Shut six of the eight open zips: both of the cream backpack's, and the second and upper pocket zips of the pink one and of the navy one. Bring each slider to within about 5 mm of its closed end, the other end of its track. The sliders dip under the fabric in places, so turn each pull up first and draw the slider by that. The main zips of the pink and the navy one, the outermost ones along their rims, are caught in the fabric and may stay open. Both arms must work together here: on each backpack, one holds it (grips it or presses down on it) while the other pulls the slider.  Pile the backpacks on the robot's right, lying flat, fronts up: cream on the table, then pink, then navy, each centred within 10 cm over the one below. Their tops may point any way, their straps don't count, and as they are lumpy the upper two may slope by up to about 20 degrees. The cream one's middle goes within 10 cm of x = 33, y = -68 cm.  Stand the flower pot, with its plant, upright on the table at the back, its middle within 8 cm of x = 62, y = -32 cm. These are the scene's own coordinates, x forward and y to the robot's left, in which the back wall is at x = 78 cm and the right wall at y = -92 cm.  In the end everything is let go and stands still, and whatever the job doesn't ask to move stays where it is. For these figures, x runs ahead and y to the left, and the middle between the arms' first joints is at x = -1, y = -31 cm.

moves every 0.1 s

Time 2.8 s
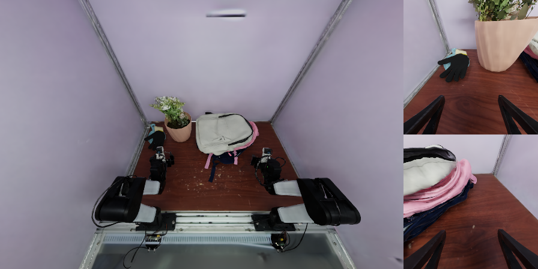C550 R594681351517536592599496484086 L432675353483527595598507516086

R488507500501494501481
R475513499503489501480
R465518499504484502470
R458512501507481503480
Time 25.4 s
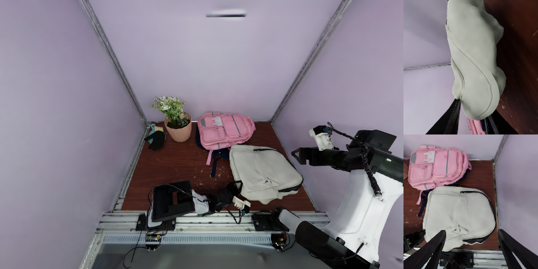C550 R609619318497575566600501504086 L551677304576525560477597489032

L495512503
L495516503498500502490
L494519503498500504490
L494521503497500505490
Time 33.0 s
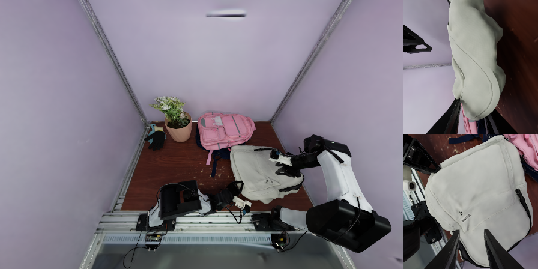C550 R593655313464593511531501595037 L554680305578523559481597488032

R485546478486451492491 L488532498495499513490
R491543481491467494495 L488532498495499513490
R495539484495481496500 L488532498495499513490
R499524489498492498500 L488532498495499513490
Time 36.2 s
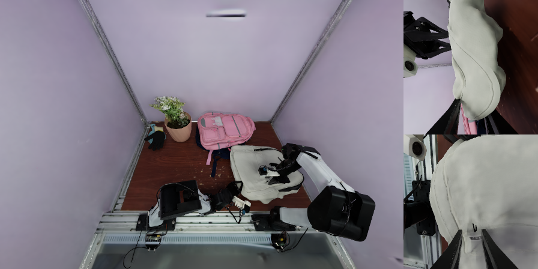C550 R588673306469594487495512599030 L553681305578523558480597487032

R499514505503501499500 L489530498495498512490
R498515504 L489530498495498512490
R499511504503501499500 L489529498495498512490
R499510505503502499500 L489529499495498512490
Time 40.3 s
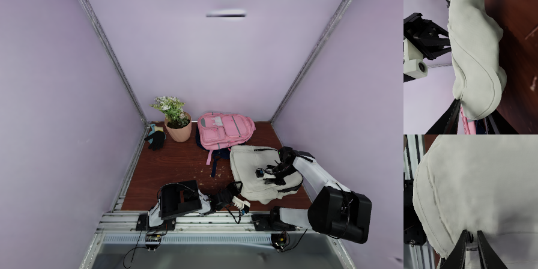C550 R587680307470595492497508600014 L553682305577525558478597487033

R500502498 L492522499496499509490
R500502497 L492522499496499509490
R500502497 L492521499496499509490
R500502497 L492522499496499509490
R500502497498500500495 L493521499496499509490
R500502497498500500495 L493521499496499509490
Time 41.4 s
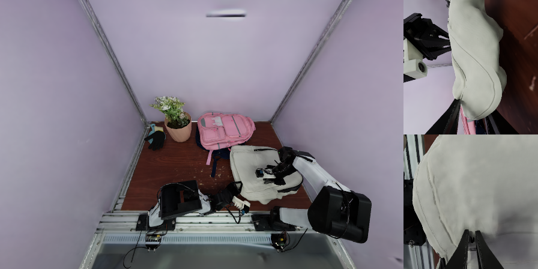C550 R587680307470595492496508600009 L553682305577525558478597487033

R501502497 L492521499496499509490
R501502497 L492521499496499509490
R501502497 L493521499496499509490
R501501497 L493521499496499509490
R500501497 L492521499496499509490
R500501497 L492521499496499509490
R501501497 L492521499496499509490
R501501497 L493521499496499509490
R501501497 L493521499496499509490
R501501497 L492521499496499509490
R501501497 L492521499496499509490
R500501497 L492521499496499509490
R500501497 L492521499496499509490
R501497499497502504500 L492521499496499509490
R502492500496503508500 L492521499496499509490
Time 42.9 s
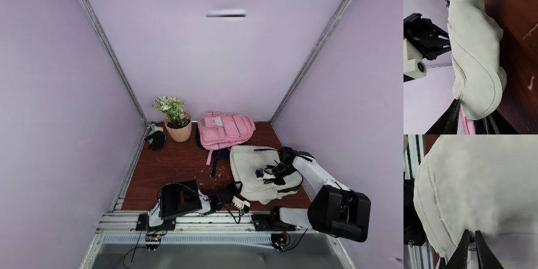C550 R587681307468594490495509600009 L553683305577526558478597487033

R502490500493505516500 L493520499497499508490
R503489501492508522500 L493520499497499508490
R503490501492508521500 L493520499497499508490
R502490501494507517500 L493519499497499508490
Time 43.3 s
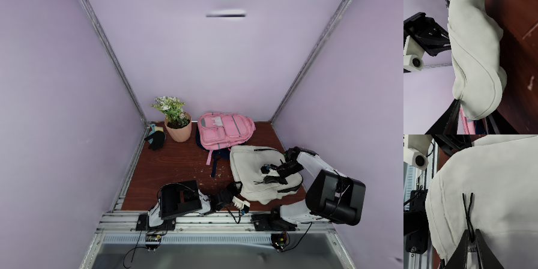C550 R587679307447584486498516599010 L553683305577526558478596487033

R502492506497505509500 L493519499497499508490
R501493512498504504500 L493519499497499508490
R500493523499504501500 L493519499497499508490
R499493532500504500500 L493519499497499508490
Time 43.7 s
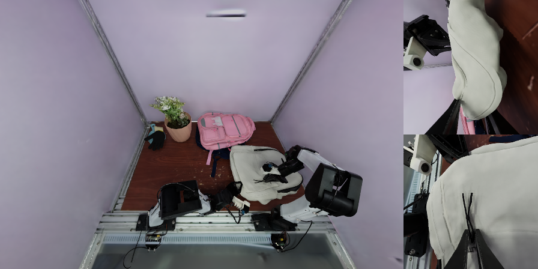C550 R587679309441579484497518598010 L553683305577526558478597486033

R499494539501505498500 L493519499497499508490
R498494542502506498500 L493519499497499508490
R498495544503506498500 L493519499497499508490
R498496546504507499500 L493519499497499509490
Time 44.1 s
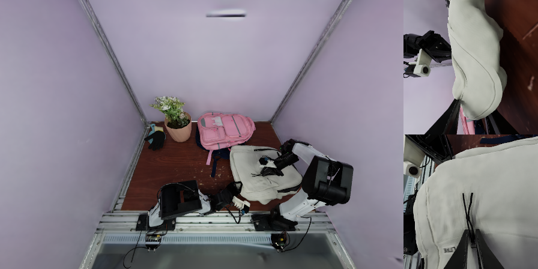C550 R586679319442580482497519598010 L553683305577526558478597486033

R498496547504507499500 L493519499497499509490
R497497548504507499500 L493519499497499509490
R497497549504507499500 L493520499497499509490
R497497550505508499500 L493520499497499509490
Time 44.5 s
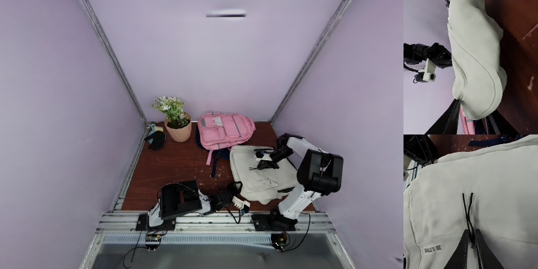C550 R584679329443580483497519598010 L553683305577526558478596486034

R497498550505508500500 L493520499497499509490
R496498550505508500500 L493520499497499509490
R496498551505508501500 L492520499497499509490
R496498550505508500500 L492520499497499509490
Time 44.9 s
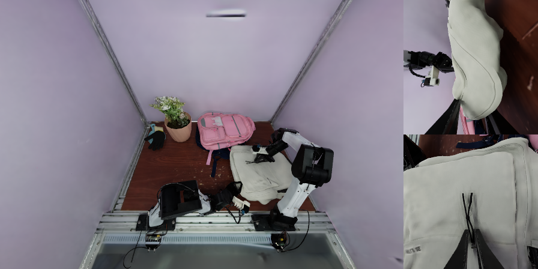C550 R583680340444581484498518598010 L553683305577526558478596486034

R497498544505507501500 L492520499497499509490
R498499538504507501500 L493519499497499508490
R499498528504506501500 L493519499497499508490
R500498521503506500500 L493519499497499508490
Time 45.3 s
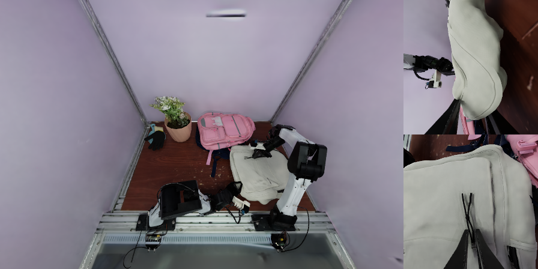C550 R582680348443581486500516599010 L553683305577526558478596486034

R501498515503505500500 L494518499497499508490
R501498514503505500500 L494518499497499508490
R501498514503505500500 L493518499497499508490
R501498514503505500500 L493519499497499508490
R501498514503505500500 L493519499497499508490
R501498514503505500500 L494518499497499508490
R501498514503505500500 L493518499497499508490
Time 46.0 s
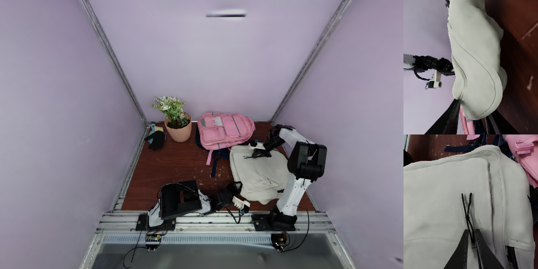C550 R581680348443581487501516599010 L553683305577526558478596486034

R501498512502504500500 L493519499497499508490
R501498511502504500500 L493519499497499508490
R501498511503503500500 L494518499497499508490
R501498511503503500500 L494518499497499508490
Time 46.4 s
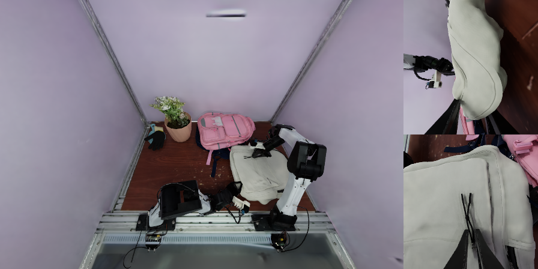C550 R581680348443581487501517599010 L553683305577526558478596486034

R501498511503503500500 L493518499497499508490
R501499509503503500514 L493519499497499509490
R501499508503503500511 L493519499497499509490
R500495506505501500526 L493519499497499508490
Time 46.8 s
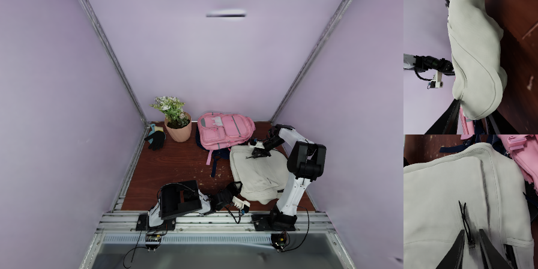C550 R582681350443582489507518598025 L553683305577526558478596486034

R499489500504498501519 L493520498497499509490
R500478499504497501511 L493519499497499509490
R501468498503496501500 L493518499498499508490
R509469506504490484500 L493519498497499509490
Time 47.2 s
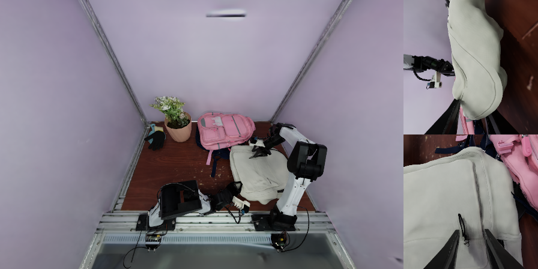C550 R583677354445583494508513599040 L553683305577526558478596486034

R516476510504484468500 L493519499497499509490
R523489512503480455495 L493518499498499508490
R527501511500478448495 L493520498497499509490
R533511509498479445492 L493519499497499509490
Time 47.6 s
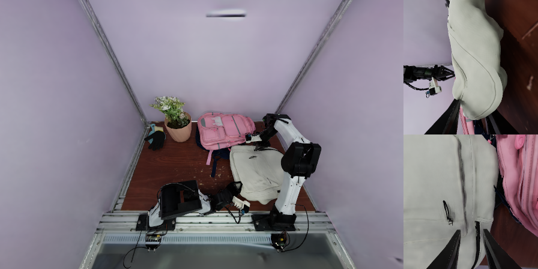C550 R587674362483598496497504600034 L553683305577527558478596486034

R539513511499480443495 L494518499498499508490
R532518506500484458500 L493519498498499509490
R524521504500489474500 L493519499497499509490
R517515499499493486500 L493519499498499509490
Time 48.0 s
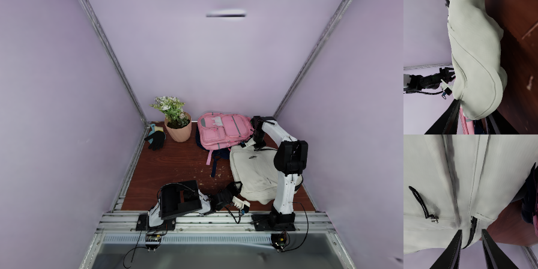C550 R592682365520598495488507599031 L553683305577527558478596485034

R512506499499494492500 L493519498498499509490
R508499498499494495500 L492519498498499509490
R505497496498494497500 L493519498498499509490
R504497493497494497500 L493519498498500508490
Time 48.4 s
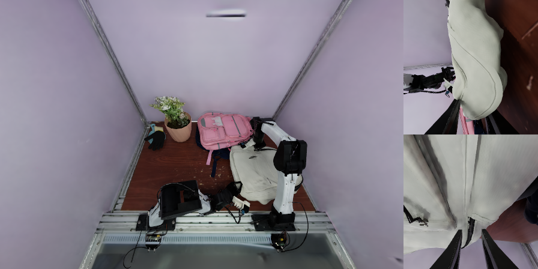C550 R594683366523597497488506599031 L553683305577527558478596485034

R503497493497494498500 L494518499498500508490
R503497492496494498500 L494518498498499508490
R503496492496494498500 L494518499498499508490
R503496492496494498500 L494518499498499508490
R503496492496494498500 L494518499498499508490
R503496492496494498500 L493518499498499508490
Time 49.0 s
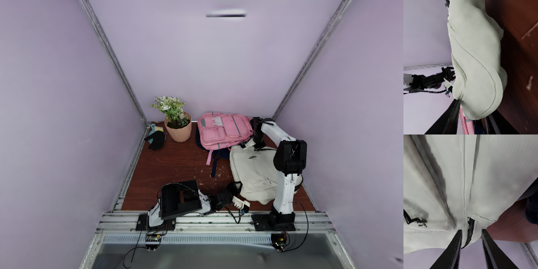C550 R594683366524597498488505599031 L553683305577527558478596485034

R503496492496494498500 L493518499498499508490
R502496492496494498500 L493518499498499508490
R502496493497495499500 L494518499498499508490
R501497494498496500500 L494518499498499508490
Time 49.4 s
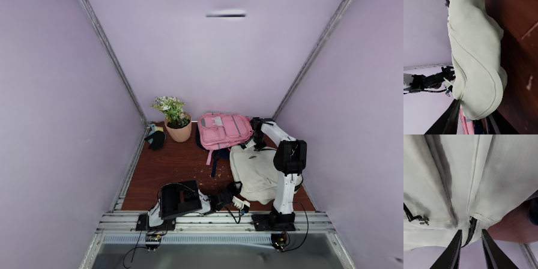C550 R595683365525597496485508599031 L552683305577527558478596485034

R501496495 L494518499498499508490
R500495496 L493518499498499508490
R500494498 L493518499498499508490
R500493499 L494518499498499508490
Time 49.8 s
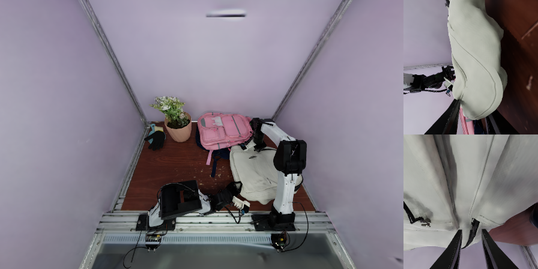C550 R595684364525597495484509598031 L552683305577527558478596485034

R500493499 L494517499498499508490
R500493499 L494518499498499508490
R500493499 L493518499498499508490
R500493499 L493518499498499508490
R500493499 L494518499498499508490
R500494499 L494517499498499508490
R500494499 L494517499498499508490
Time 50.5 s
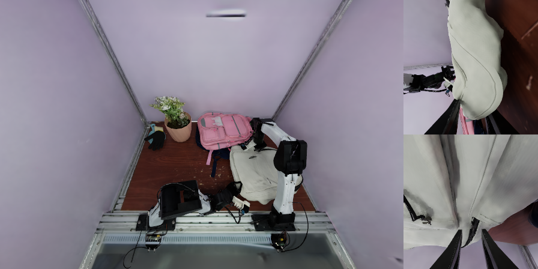C550 R595683365525597496483509598031 L552683305577527558478596485034

R500496498 L493518499498499508490
R500498498 L493518499498499508490
R500498498 L493518499498499508490
R500498499 L494517499498499508490
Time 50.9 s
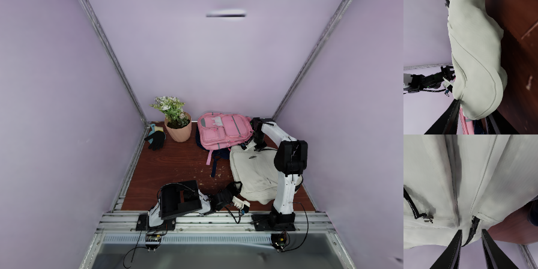C550 R595683364525597496482509598031 L552683305577527558478596485034

R500498499 L494517499498499508490
R501504500 L494517499498499508490
R502509502500501500500 L493518499498499508490
R502509502 L493518499498499508490
R501507504 L494518499498499508490
R499512503 L494517499498499508490
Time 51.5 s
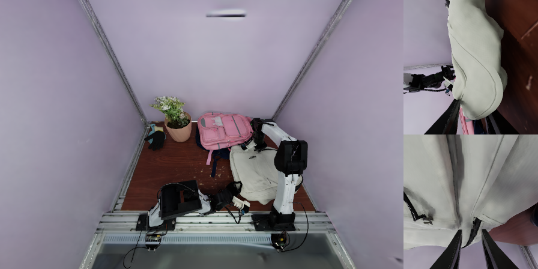C550 R595684364525597495483509598031 L552683305577527558478596485034

R498517502 L494517499498499508490
R497520502501501500495 L493518499498499508490
R497519504501501500495 L493518499498499508490
R497516505 L493518499498499508490
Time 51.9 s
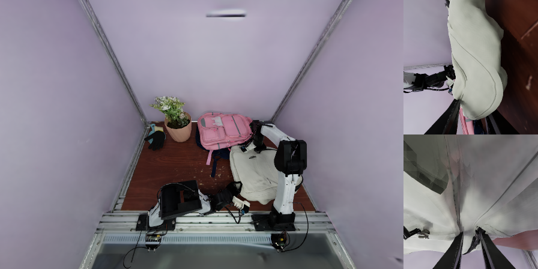C550 R595688363525597494483511598026 L552683305577527558477596485034

R498513506 L494517499498499508490
R497515505 L494517499498499508490
R497518505 L494517499498499508490
R497520505 L493518499498499508490
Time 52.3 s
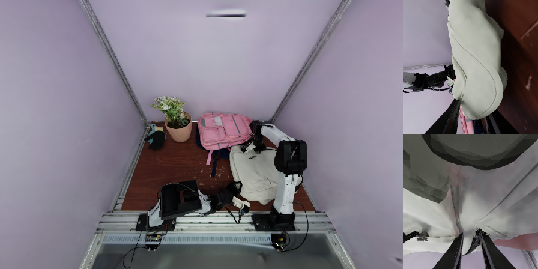C550 R595688363526597495483510598026 L552683305577527558477596485034

R496522505 L493517499498499508490
R497522505 L494517499498499508490
R497521505 L494517499498499508490
R497521504 L494517499498499508490
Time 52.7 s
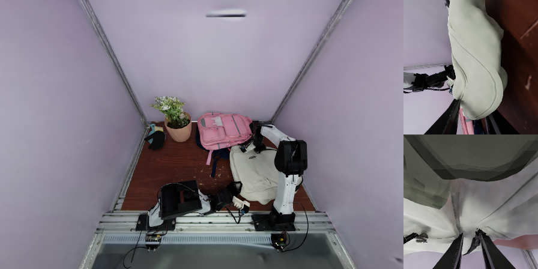C550 R595688363526596495482509598026 L552683305577527558477596485034

R497521504 L493517499498499508490
R497521503 L493517499498499508490
R497520503 L493517499498499508490
R497521503 L494517499498499508490
R497520504 L494516499498499508490
R497520504 L494517499498499508490
R497520504 L493517499498499508490
R497520504500502500495 L493517499498499508490
R497520504500502500495 L494517499498499508490
R497521504500502501490 L494516499498499508490
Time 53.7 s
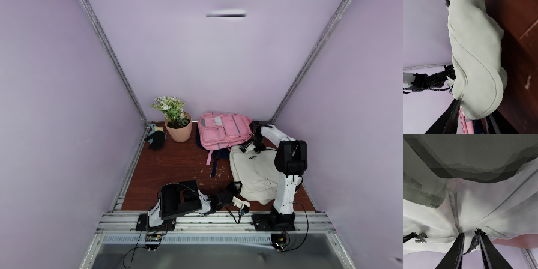C550 R595688363527596496483509598021 L552684305577527558477596485034

R497521504500502501491 L494517499498499508490
R497521503499502501494 L493517499498499508490
R496521500 L493517499498499508490
R497521500 L493517499498499508490
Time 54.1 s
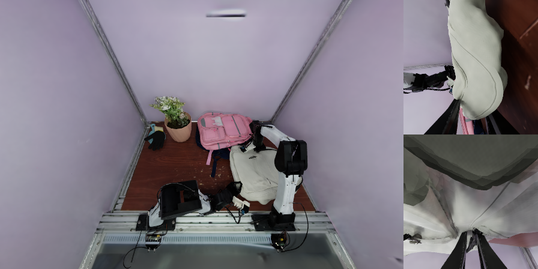C550 R595688364527596498483507598014 L552684305577527558477596485034

R497521500 L494517499498499508490
R497520500 L494516499498499508490
R497520500498502501495 L494517499498499508490
R497520500498502501495 L493517499498499508490
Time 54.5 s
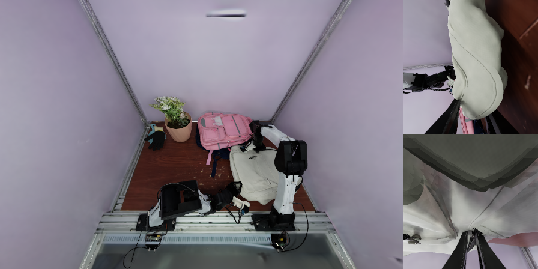C550 R595688364527596498483507598011 L552684305577527558477596485034

R497520499498502501494 L493517499498499508490
R497520497497501501495 L493517499498499508490
R497520497496501501495 L494517499498499508490
R496520497496502501495 L494516499498499508490
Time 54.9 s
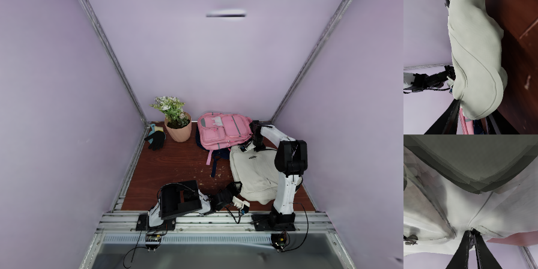C550 R595688365527596499482506598007 L552684305577528558477596485034

R497520497496502501495 L494516499498499508490
R497520497496502501505 L493517499498499508490
R497520496496502501500 L493517499498499508490
R496520497496502501500 L493517499498499508490
R497520496496502501500 L494517499498499508490
R497520496496502501500 L494516499498499508490
R496520497496502501500 L494517499498499508490
R497520497496502501500 L493517499498499508490
R497520496496502501500 L493517499498499508490
R496520496496502501500 L493517499498499508490
R497520496496502501500 L494516499498499508490
R497520496496502501500 L494516499498499508490
R496520496496502501500 L494516499498499508490
R496520496496502501500 L493517499498499508490
R497520497496502501500 L493517499498499508490
R497520497496502501500 L493517499498500508490
R496520496496502501500 L494516499498499508490
R497520496496502501500 L494516499498499507490
R496520496496502501500 L494516499498499507490
R497520496496502501500 L494516499498500508490
R496520496496502501500 L494515499498500507490
R497520496496502501500 L494516499498499507490
R497520496496502501500 L494516499498499507490
R498509498497503506500 L495515499498499507490
R500499499497503510500 L494515499498500507490
R498498500498504520500 L494516499498499507490
R498497500499506527500 L494516499498500507490
R498497501500508531500 L495515499498500507490
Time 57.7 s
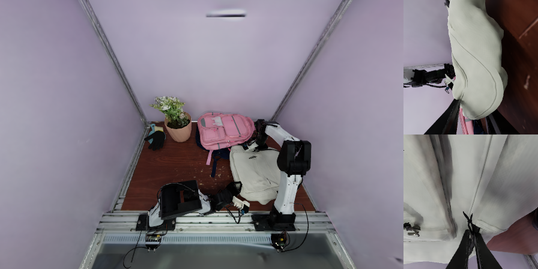C550 R596688365509600498484503599007 L552684305577528558477596485035

R497497501500509533500 L495515499498499507490
R496496501500509534500 L495515499498499507490
R495496501500509534500 L494516499498500507490
R495496501499510534500 L494516499498500508490
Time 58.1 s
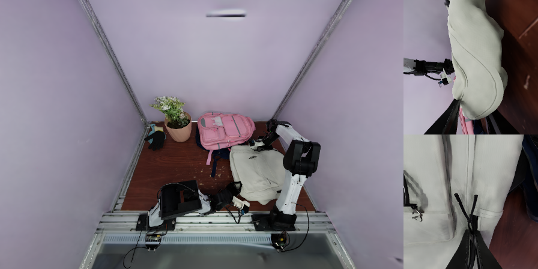C550 R598687365479598501493498600007 L552684305577528558477596485035

R494496501498510535500 L494516499498500508490
R493496501497511536500 L495515499498499507490
R492496502497512537500 L494516499498500508490
R491496502496513538500 L494516499498499508490
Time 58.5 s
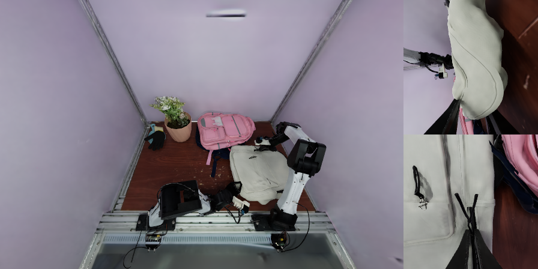C550 R600686365452588504504498600007 L552684305577528558477596485035

R489496502495513539500 L494516499498499508490
R488497502493514540500 L494516499498499508490
R487497503492515541500 L494516499498499508490
R486498503492514537500 L494516499498500508490
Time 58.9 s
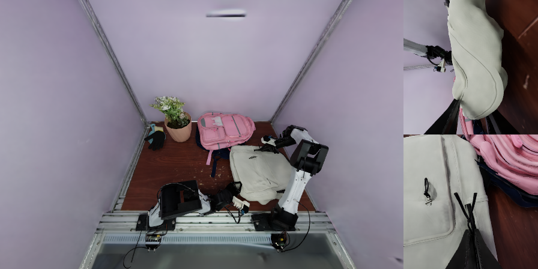C550 R603686365428569509515502599007 L552684305576528558477596485035

R486498503491513532500 L494516499498500508490
R485499503491510524500 L494516499498500508490
R484499503491507518500 L494516499498500508490
R484499503491506514500 L494516499498500508490
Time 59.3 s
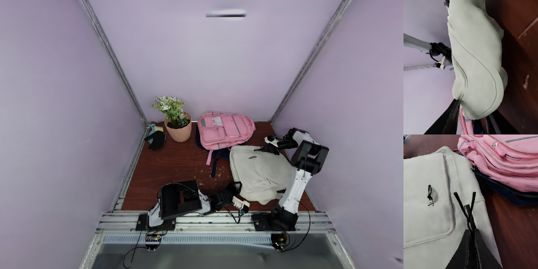C550 R603685365420559513519505598007 L552684305576528558477596485035

R484500503491506513500 L494516499498500508490
R484500503491506512500 L494516499498500508490
R484500503491506512500 L494516499498500508490
R484500502491506512500 L494516499498500508490
R484500502491506512500 L494516499498500508490
R484500502491506512500 L494516499498500508490
R484500502491506512500 L494516498499500508490
R484500502491506512500 L494516498499500508490
R488500502491506512514 L494516499499500508490
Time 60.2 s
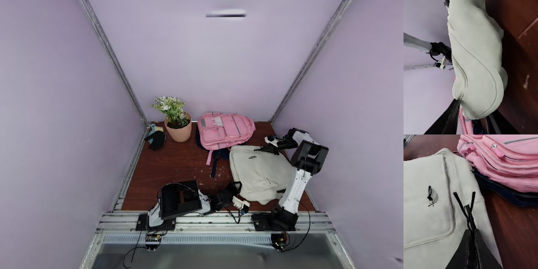C550 R603685366419557513521507598009 L552684305576528558477596485035

R492500501492505511513 L495515499499500507490
R494500501494503509528 L495515499499500507490
R501504501498501503520 L495515499499500507490
R503503501500495490511 L495515499499500507490
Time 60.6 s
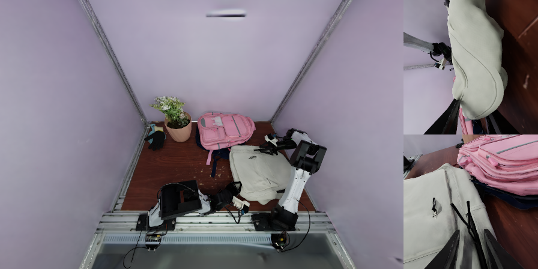C550 R600683365415550513524516596039 L552684305576528558477596485035

R503503501501490478500 L495515499499500507490
R502501501502485468500 L496514499499500507490
R504497502503482462500 L495514499499500507490
R509491504505482459500 L495515499499500507490
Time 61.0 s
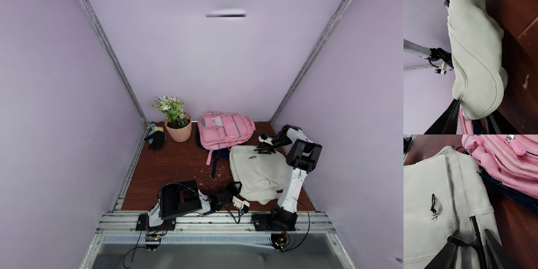C550 R596685364427568498513516598039 L552684305576528558477596485035

R514487506507482458500 L495515498498500507490
R517487505507483457500 L495515499499500507490
R518488506507483457500 L495515499499500507490
R518487507507483457500 L495515499499500507490
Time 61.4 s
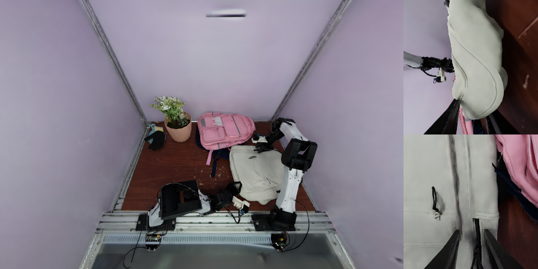C550 R594683364456589487499514599039 L552684305576528558477596485035

R520486509508483457500 L495514499499500507490
R521483510508482457500 L495514499499500507490
R522481512509482457500 L495515499499500507490
R522482513509488468500 L496514499499500507490
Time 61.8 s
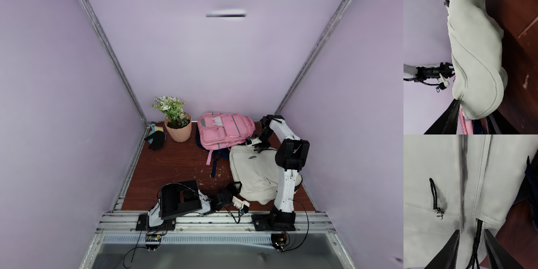C550 R593683363492598482485517597039 L552684305576528558477596485035

R522483513509493478500 L495514499499500507490
R522484513509497487495 L495515498499500507490
R521485513509499491495 L495515498499500507490
R517485513509499493490 L495514499499500507490
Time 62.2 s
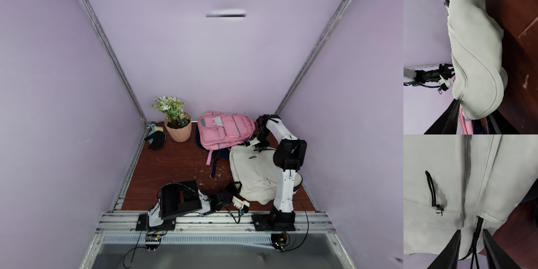C550 R594682363503598482483518597033 L552684305576528558477596484035

R516485513509499494490 L495514499499500507490
R515485512509498495490 L495514499499500507490
R514485512509498495494 L496514499499500507490
R514485512509498495500 L495514499499500507490
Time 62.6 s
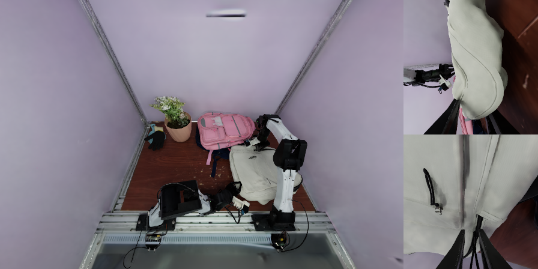C550 R595682363504598483483518597021 L552684305576528558477596484035

R513485512508498495500 L495515499499500507490
R513486511508498495500 L495515498499500507490
R513486511508498496500 L495514499499500507490
R513486511508498496495 L495515499499500507490
R513486511508498496495 L495515499499500507490
R513486511508499496491 L495514499499500507490
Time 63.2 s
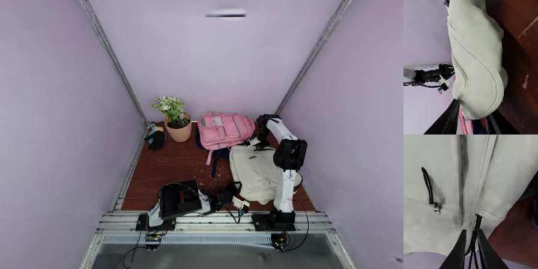C550 R595682364504599484483517597015 L552684305576528558477596484035

R513486510507499496492 L496514499499500507490
R511487508506498496493 L495514499499500507490
R511487508506498496494 L495514499499500507490
R510487508506498496495 L495515499499500507490
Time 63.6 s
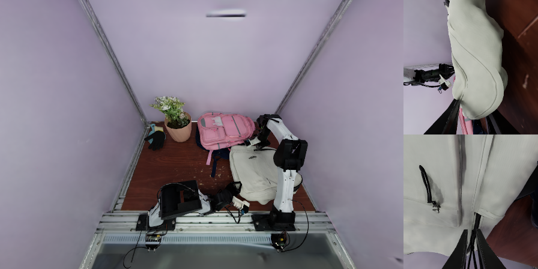C550 R595682364504599484484516597013 L552684305576528558477596484035

R510487508506498496495 L495514499499500507490
R510487508506498496505 L495514499499500507490
R510487508506498496500 L495515499499500507490
R510487508506498496500 L495514499499500507490
R510487508506499496500 L495514499499500507490
